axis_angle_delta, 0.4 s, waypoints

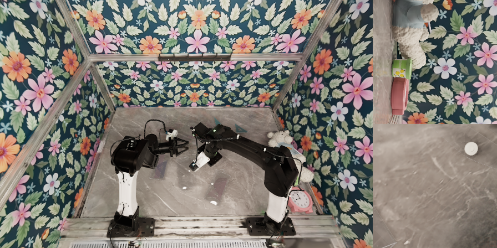R 269 -40 122, 4 7 -100, 77 63 7, 44. L 356 62 127, 11 -99 -1, 4 -1 100, 51. Camera -117 62 902, 62 0 -78, -1 -100 -1

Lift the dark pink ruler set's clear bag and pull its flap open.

right position: -4.6 -1.8 1.8; rotation: -0.21 0.05 0.98 15.4; gripper: 4.4
left position: 0.1 0.0 0.0; rotation: 0.21 0.65 0.74 0.2; gripper: 5.1
